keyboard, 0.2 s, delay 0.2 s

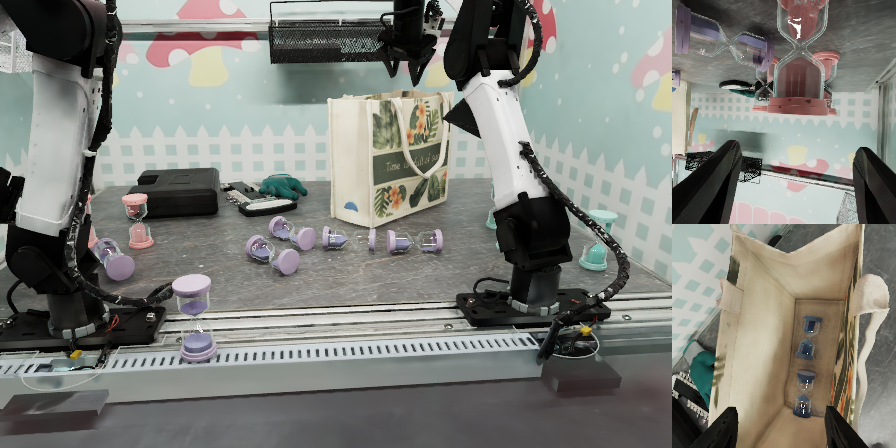R 145 43 1035, 7 85 52, 76 29 -58, 52. L -465 221 651, 17 65 74, -98 0 22, 64. Camera 346, 0 34 94, 100 0 0

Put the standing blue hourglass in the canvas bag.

R> a1 x1 L> x1
